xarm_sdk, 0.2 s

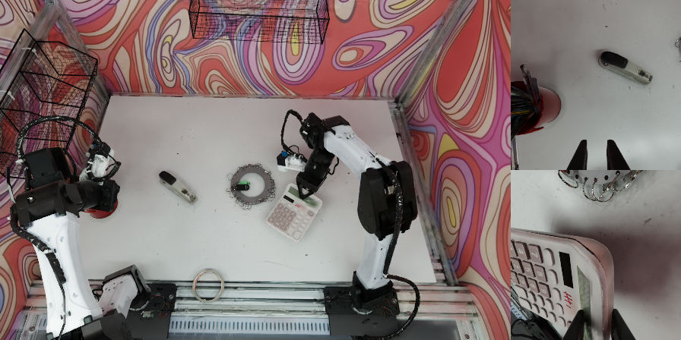R 287 -156 89, -29 20 -94, 78 -52 -35, 21. L 218 344 238, 56 -10 -82, -18 -98 0, 15. Camera -123 -5 932, 50 0 -87, 1 -100 1
right.set_servo_cartesian([286.9, -156.1, 88.8, -159.6, -0.4, 56.1])
right.set_gripper_position(192)
left.set_servo_cartesian([217.7, 343.6, 238.2, -179.7, -34.5, -10.6])
left.set_gripper_position(140)

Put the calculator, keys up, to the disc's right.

right.set_servo_cartesian([282.0, -183.2, 104.5, -154.3, 0.7, 47.6])
right.set_gripper_position(0)
left.set_servo_cartesian([217.7, 343.6, 238.2, -179.7, -34.5, -10.5])
left.set_gripper_position(150)
